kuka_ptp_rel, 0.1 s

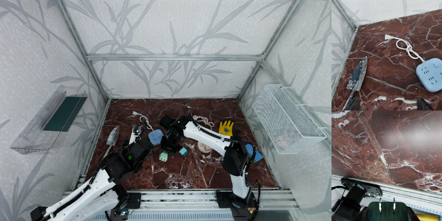R joints 51 118 105 -69 -29 63, 206 79 132, -30 39 -87, -22 -92 -33, 40. L joints -47 49 49 -47 -50 -23, 239 229 241, 85 20 -48, 8 -96 -25, 60. Camera -80 77 864, 63 -1 -78, -1 -100 1

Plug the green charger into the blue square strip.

R: PTP_REL {A1 -1.35, A2 1.56, A3 2.59, A4 -0.89, A5 -1.80, A6 0.85}
R: GRIP(26.7)
L: PTP_REL {A1 -3.42, A2 0.44, A3 -0.52, A4 0.31, A5 0.01, A6 0.28}
L: GRIP(61.5)
